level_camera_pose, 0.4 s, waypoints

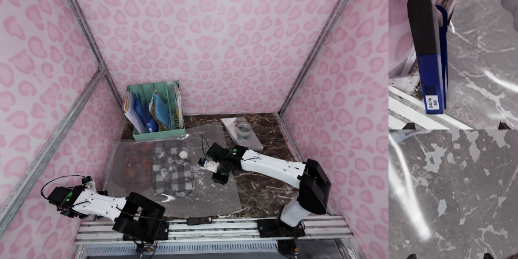R 106 765 337, -18 98 11, 38 -4 93, 52. L -434 760 206, -21 95 24, 88 7 48, 63. Camera 873, -1 77 64, 100 1 0
R526691334482598511538496593052 L391690302479595524588507548063

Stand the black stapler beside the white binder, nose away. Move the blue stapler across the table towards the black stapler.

R521690317484598506520497598053 L389690300480595523587507549062
